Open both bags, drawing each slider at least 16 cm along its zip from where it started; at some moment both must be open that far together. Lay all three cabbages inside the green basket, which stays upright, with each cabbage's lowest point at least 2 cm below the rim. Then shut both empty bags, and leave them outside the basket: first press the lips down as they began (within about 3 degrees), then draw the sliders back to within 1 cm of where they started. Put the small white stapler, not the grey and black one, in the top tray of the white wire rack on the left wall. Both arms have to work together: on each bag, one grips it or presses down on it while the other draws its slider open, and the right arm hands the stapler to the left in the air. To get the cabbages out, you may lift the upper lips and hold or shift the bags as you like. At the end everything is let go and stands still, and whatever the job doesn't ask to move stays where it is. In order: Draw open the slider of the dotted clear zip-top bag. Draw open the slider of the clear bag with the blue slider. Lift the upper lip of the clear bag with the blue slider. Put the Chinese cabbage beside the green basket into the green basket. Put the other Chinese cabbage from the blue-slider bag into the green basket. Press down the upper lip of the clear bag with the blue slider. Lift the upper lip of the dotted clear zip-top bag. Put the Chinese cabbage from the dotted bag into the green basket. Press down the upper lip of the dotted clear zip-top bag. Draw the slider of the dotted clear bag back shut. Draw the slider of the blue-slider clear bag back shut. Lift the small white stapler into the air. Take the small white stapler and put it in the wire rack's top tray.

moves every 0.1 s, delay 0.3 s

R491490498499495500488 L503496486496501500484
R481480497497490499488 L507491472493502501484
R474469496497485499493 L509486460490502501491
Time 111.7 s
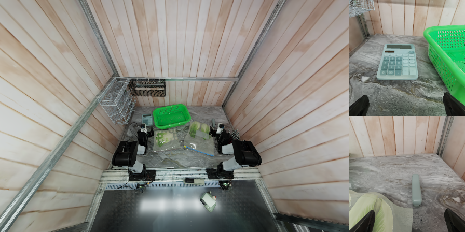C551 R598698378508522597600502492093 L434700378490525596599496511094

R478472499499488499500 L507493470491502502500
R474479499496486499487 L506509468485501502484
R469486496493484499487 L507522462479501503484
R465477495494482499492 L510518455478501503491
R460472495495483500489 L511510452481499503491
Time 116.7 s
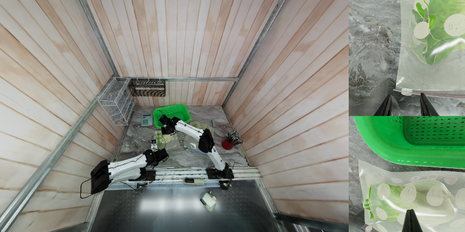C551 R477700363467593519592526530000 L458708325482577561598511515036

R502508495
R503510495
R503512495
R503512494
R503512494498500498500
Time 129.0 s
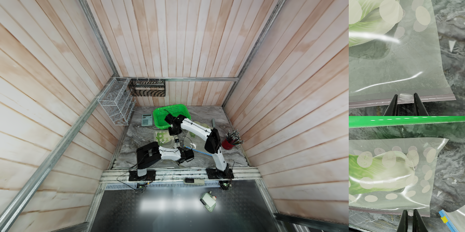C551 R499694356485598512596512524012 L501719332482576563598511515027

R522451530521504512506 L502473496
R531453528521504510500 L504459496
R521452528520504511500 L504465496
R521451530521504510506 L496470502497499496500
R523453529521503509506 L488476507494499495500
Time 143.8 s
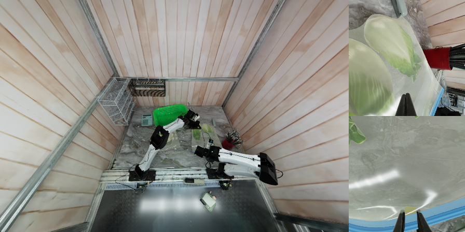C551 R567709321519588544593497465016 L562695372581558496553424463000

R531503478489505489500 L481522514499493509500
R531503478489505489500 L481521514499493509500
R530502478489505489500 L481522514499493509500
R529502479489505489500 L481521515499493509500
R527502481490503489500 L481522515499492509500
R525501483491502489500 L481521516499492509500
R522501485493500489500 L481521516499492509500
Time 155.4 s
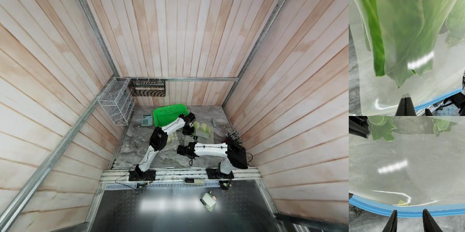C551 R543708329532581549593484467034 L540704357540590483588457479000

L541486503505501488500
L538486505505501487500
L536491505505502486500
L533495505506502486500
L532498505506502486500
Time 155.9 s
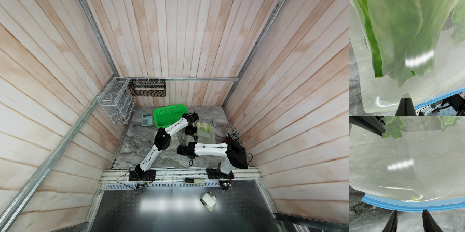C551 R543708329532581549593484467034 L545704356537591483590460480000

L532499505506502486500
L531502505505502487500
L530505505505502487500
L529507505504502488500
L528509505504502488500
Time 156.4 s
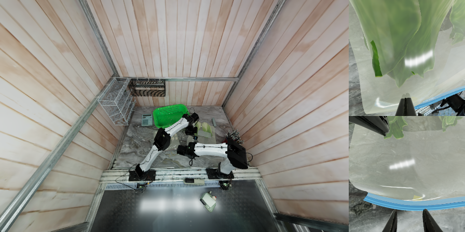C551 R543708329532581549593484467034 L545704356538591484589459479000

L528509504503502489500
L528509504503502489500
L528509504503502490500
L528509504503502490500
L528509504503502490500
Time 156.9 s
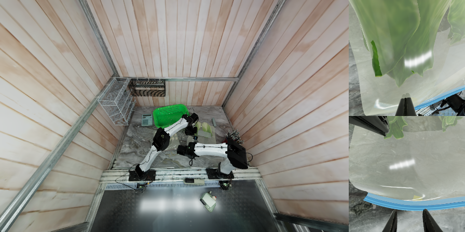C551 R543708329532581549593484467034 L545704356540590485588458479000

L528509504503502490500
L528509504503502490500
L528509504503502490500
L528509504503502490500
L528509504503502490500
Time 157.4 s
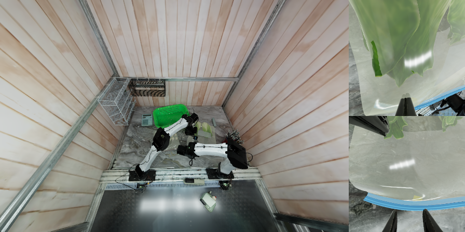C551 R543708329532581549593484467034 L545704356540590485588457479000

L528509504503502491500
L528509504503502491500
L528509504503502491500
L500500500500500500500
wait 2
L503500500
R507503502 L501503500
R514505503501499500500 L500506500
R516506503 L500507500
R513511503 L500508499
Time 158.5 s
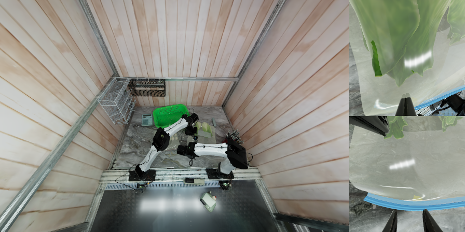C551 R543708329532581549593484467034 L545704356540590485588457479000

R506513504 L499510499
R504515503 L499511499
R503515503 L499512498
R503515503 L499512498
R503516503 L499512498
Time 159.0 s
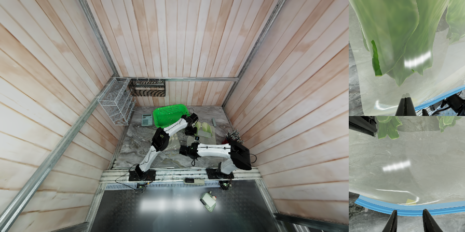C551 R547709329530581550594484469034 L545704356542590486587456478000

R504517502 L499512498
R505517501 L499512498
R505514501500501498495 L499512497
R504511502500501498495 L499512498
R504509502500501498494 L499512498
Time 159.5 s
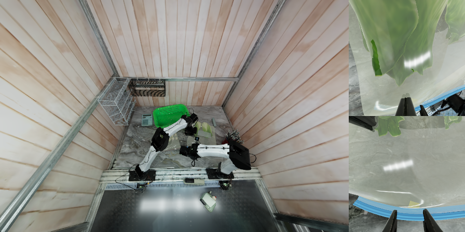C551 R547712329529581550594486469034 L545704356542590487587456478000

R505509501500501497494 L499512498
R505509501500501497494 L499512498
R506509501500501497494 L499512498
R505508501500501498494 L499512498
R505508501500501498494 L499512498
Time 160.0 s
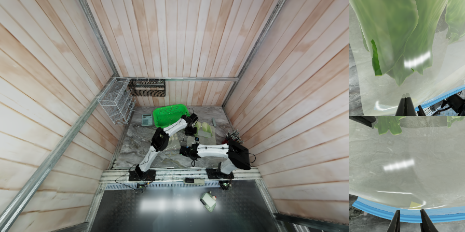C551 R546713329529581551594486469024 L545704356542590487587456478000

R505508501500501498494 L499512498
R505508501500501498494 L499512498
R505508501500501498494 L499512498
R505508501499501498495 L499512498
R505508501499501498495 L499512498
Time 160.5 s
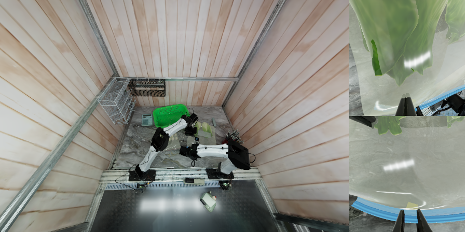C551 R546713329529581551594486469015 L545704356542590487587456478000

R505508500499501498495 L499512498
R506508500 L499512498
R506508500 L499512498
R507508500499501497500 L499512498
R507508500499501497500 L499512498
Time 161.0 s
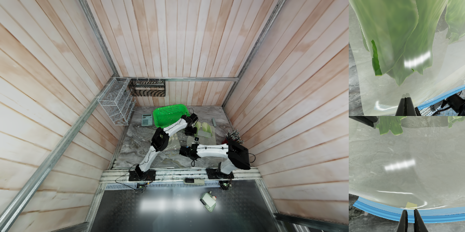C551 R546713330528581551594487469009 L545704356542590487587456478000

R507508500499501497500 L499512498
R507508500499501497500 L499512498
R507508500499501497500 L499512498
R508508500499501497500 L499512498
R507508500499501497500 L499512498
R508508500499501497500 L499512498
R508508500499501497500 L499512498
R508508500499501497500 L499512498
R508508500499501497500 L499512498
R508508500499501497500 L499512498
R508508500499502497500 L499512498
R508508500499502497500 L499512498
R508508500499502497500 L499512498
R508508500499501497500 L499512498
R507508500499501497514 L499512498
R508508500499502497514 L499512498
R509508500499502497509 L499512498
R511508499498502496500 L499512498
R511508499498502496500 L499512498
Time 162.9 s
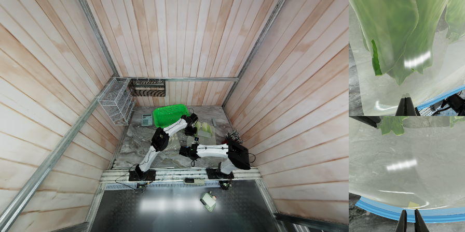C551 R545713330527581552595488470016 L545704356542590487587456478000

R511508499498502496500 L499512498
R511508499498502496518 L499512498
R511508499498502496518 L499512498
R511508499498502495510 L499512498
R512508499498502495500 L499512498
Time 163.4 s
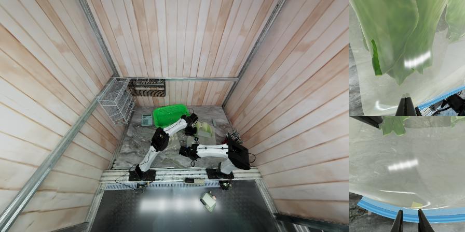C551 R545713330526581552595489470028 L545704356542590487587456478000

R512508499498502495500 L499512498
R512508499498502495500 L499512498
R512508499498502495500 L499512498
R512508499498502495500 L499512498
R512508499498502495500 L499512498
R512508499498502495500 L499512498
R512508499498502495500 L499512498
R512508499498502495500 L499512498
R512508499498502495500 L499512498
R512508499498502495500 L499512498
R512508499498502495500 L499512498
R512508499498502495500 L499512498
R512508499498502495500 L499512498
R512508499498502495500 L499512498
R512508499498502495500 L499512498
R510504498498502495500 L499512498
R508501498498502495500 L499512498
R507497498498502495500 L499512498
R504494498498502496500 L499512498
R501490499499502497500 L500512498
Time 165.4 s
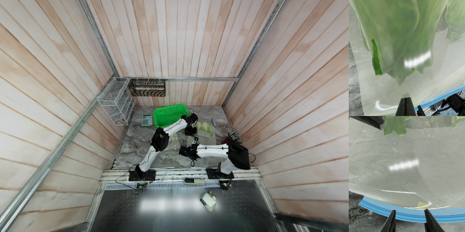C551 R545713330527581552595488470037 L544704356542590487587456478000

R498488499 L500512498
R501491499 L500512498
R506495499 L499512498
R510498499 L499512498
R511498499 L499512498
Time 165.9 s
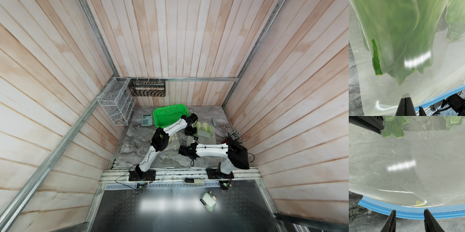C551 R545711330530581551594485469037 L544704356542590487587456478000

R513498498 L500512498
R509497499 L500512498
R506497500 L499512498
R503497500 L499512498
R503497500 L499512498
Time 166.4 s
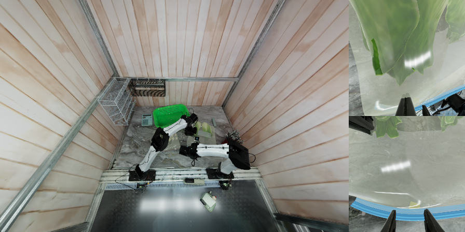C551 R548711329531581550593484468037 L544704356542590487587456478000

R502497500 L500512498
R502497500 L500512498
R502497500 L500512498
R502498500 L500512498
L500512498
L500512498
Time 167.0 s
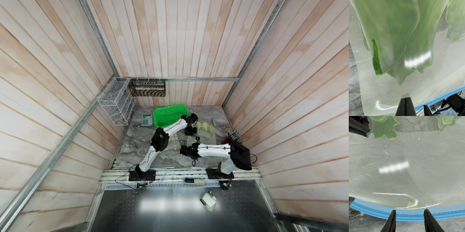C551 R548710329530581550594485468037 L544704356542590487587456478000

L500512498
L500512498
L500512498
L500512498
R500504500 L500512498
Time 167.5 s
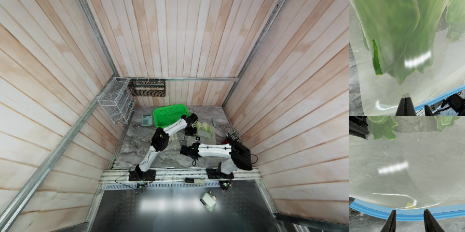C551 R549710329531581550593484468037 L544704356542590487587456478000

R500508500 L500512498
R500510501 L500512498
R498511502 L500512498
R496511503 L500512498
R496512502 L500512498
R496511502 L500512498
R496509502499500500495 L500512498
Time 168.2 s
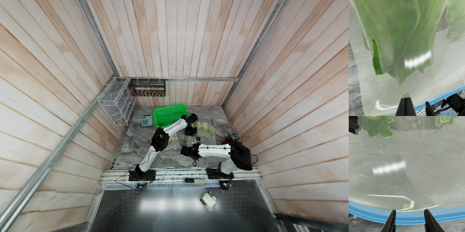C551 R550712329531581550593484468037 L544704356542590487587456478000

R496507502499500500495 L500512498
R496506501499500500494 L500512499
R495505501500500501494 L500512499
R495505501500500501494 L500512498
R495504501500500501494 L500512498
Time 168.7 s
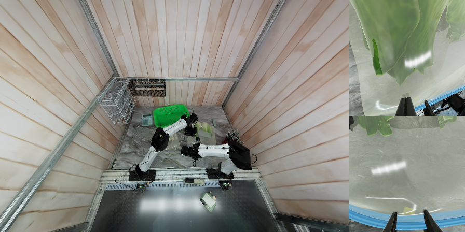C551 R550714329531581550593484468032 L544704356542590487587456478000

R495503501500500502494 L500512499
R497501500500500501494 L500512499
R499500500500500500494 L500512498
R500500499499500500494 L500512498
R500500499499500500494 L500512499
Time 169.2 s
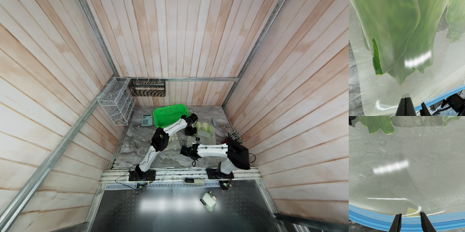C551 R549715330531581550593484468022 L544704356542590486587456478000

R500500499499500500494 L500512498
R500500499499500500494 L500512498
R500500499499500500495 L500512499
R500500499500500500495 L500512499
R500500499500500500507 L500512499
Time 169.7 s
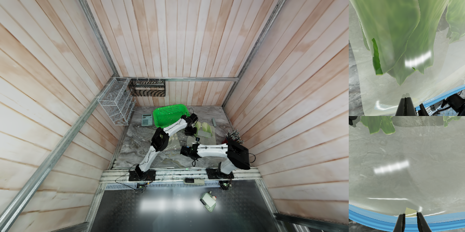C551 R549715330531581550593484468015 L544704356542590486587456478000

L500512498
L500511499
L500512499
L500512499
L500512499
